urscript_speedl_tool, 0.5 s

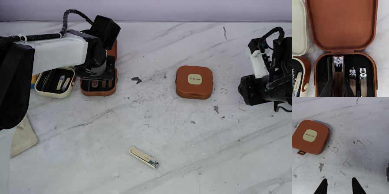R 262 616 484, -15 78 61, 97 0 24, 38. L -152 683 594, -14 87 48, 99 16 0, 17. Camera 724, -1 80 59, 100 1 0

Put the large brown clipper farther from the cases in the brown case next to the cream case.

speedl(in_tool([0.000, 0.000, 0.000, 0.00, 0.00, 0.00]), a=5) # right
rq_move(150) # right
speedl(in_tool([-0.010, 0.004, 0.005, 0.01, -0.02, -0.01]), a=5) # left
rq_move(226) # left
